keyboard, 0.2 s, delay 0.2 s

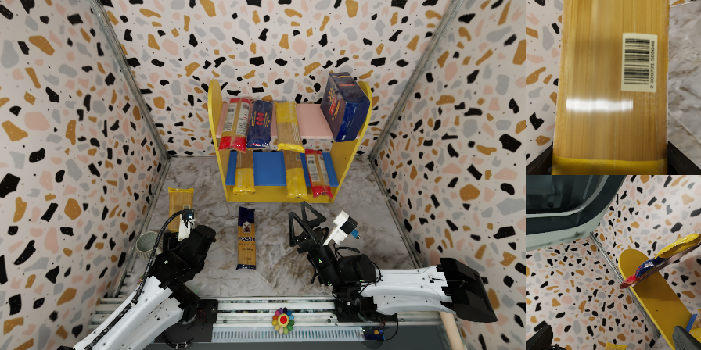R 101 491 293, -45 -52 73, 46 56 68, 94. L -272 692 334, -48 44 76, 86 39 33, 80. Camera 880, 1 76 65, 100 -1 0

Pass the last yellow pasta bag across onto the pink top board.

L> d7 r8 w2 i1 e1 l1 x41
